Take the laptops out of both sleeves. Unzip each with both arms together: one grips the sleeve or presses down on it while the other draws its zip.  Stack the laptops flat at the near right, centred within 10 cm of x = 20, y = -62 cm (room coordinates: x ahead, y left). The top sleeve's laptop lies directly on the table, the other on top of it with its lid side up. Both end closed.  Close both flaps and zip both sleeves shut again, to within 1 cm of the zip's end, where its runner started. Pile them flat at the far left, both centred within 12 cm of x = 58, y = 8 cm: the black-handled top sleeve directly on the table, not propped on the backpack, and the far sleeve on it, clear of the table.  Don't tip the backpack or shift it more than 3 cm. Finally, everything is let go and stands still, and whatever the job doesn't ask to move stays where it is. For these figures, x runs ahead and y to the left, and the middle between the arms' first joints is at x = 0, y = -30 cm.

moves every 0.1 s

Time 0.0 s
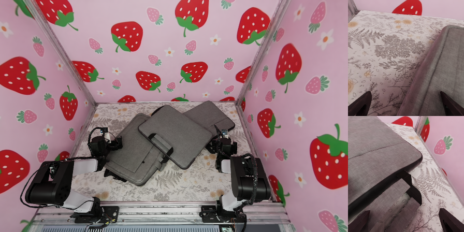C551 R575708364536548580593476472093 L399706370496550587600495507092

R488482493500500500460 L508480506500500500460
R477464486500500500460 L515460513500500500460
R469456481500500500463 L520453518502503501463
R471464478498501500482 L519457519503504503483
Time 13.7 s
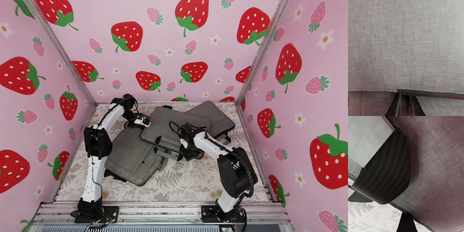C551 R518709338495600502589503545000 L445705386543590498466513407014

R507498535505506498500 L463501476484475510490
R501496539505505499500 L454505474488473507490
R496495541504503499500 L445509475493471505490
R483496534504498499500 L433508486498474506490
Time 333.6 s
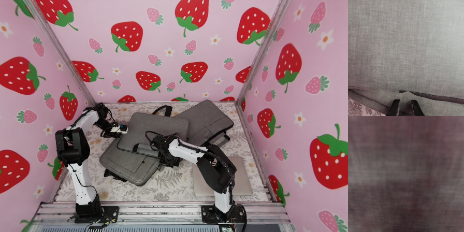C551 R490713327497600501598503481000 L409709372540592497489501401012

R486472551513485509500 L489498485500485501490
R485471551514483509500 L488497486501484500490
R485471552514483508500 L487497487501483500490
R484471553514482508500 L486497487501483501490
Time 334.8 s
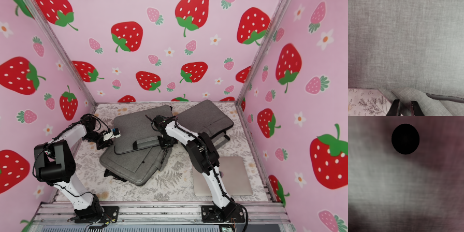C551 R485714357497600502595502531000 L400709358537592515538500407012

R480469546513486506500 L486496488500485502490
R482469541512488506500 L488497489500487502490
R480469540514492508500 L489497491500489502490
R477470543518494511500 L489497492500490502490
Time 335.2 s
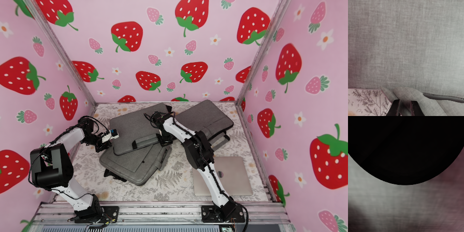C551 R485714359501600497591501542000 L399709356536592519546500411012

R476470544520495513500 L489497493500490501490
R474470546521495513500 L489496493500490501490
R472470548522495514500 L489497493500490502490
R471470550523496515500 L489497493500491502490
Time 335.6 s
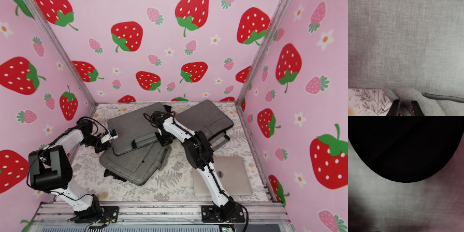C551 R485714360501600498588501547000 L398709355535592520550500414012

R470470550523496515500 L490496493500491502490
R469470551523497516500 L490496493500492502490
R469470550523498516500 L490496494500493502490
R470470549522499515500 L491496495500494501490
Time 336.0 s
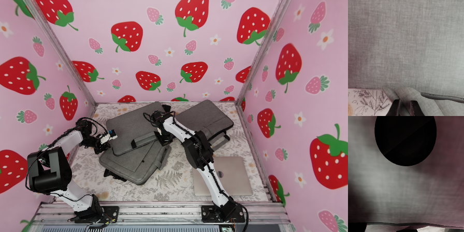C551 R484714361500600499586501550000 L397709354534592521553500415012

R471470547522500515500 L492497496500495501490
R471470546521500515500 L492496496500495501490
R472470545520501515500 L493496496500496501490
R473470544520501515500 L494497496500496501490
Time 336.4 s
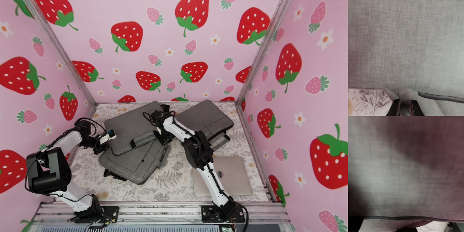C551 R483713364498600502586501551000 L396709353533592522556500417012

R474471541519501514500 L496497498
R478475533516500512500 L499498499
R481479525513500510500 L501498500
R484482520511500508500 L503498501
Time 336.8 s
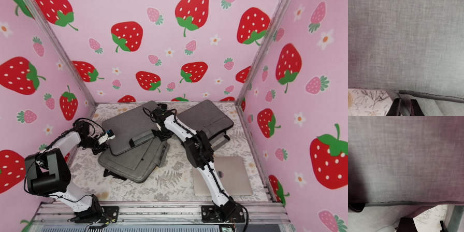C551 R481711370493599510587501550000 L394708353531592523559500420012

R486483516509500507500 L503499501
R487484514508500507500 L504499501501503500490
R488485512507500506500 L504499500501503500490
R490487509506500505500 L503499500501503500490
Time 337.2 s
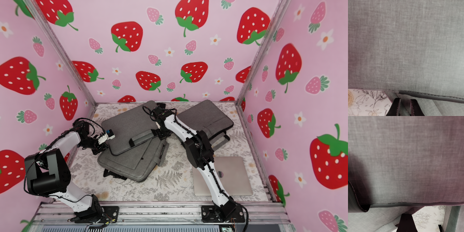C551 R479709374489598517587501550000 L394708353530593523560500420012

R492490505504500504500 L502499500
R500498495
R510510485493500495500
R514516482491500493500 L502499500
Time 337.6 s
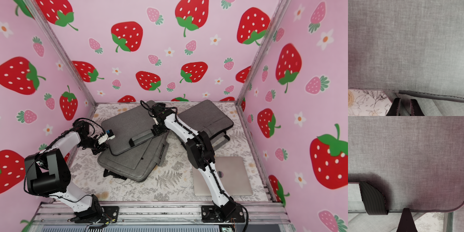C551 R474703378481595526586504551000 L394708353530593523559501419012

R516517482491500492500
R515516482491500492500
R514515484491500493500
R512513487493500494500
